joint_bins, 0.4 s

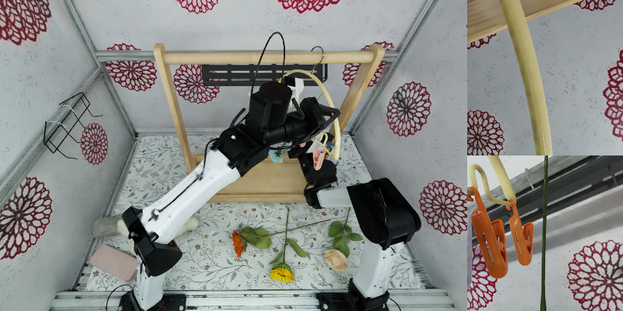R joints 14 114 51 82 -1 25, 498 -175 260, 90 25 36, 38 -84 -38, 1. L joints -50 113 130 -19 18 -69, 321 -171 486, 36 -93 -3, -33 -16 93, 6. Camera -59 59 798, 64 -1 -77, -1 -100 0

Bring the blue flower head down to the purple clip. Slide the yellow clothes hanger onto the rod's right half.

128 128 128 128 128 128 0 128 128 129 126 129 129 0
